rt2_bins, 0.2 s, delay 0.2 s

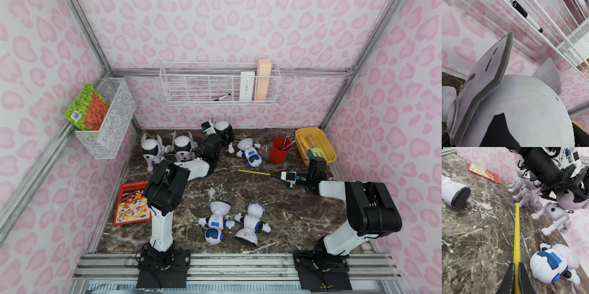R 317 -152 126, 26 95 -19, 86 -14 49, 6. L 527 79 186, 96 -22 -16, -7 -78 63, 92. Camera -116 70 884, 62 2 -79, 1 -100 -1

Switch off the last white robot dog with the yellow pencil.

0 128 128 128 128 128 128 255 114 132 137 125 128 110 120
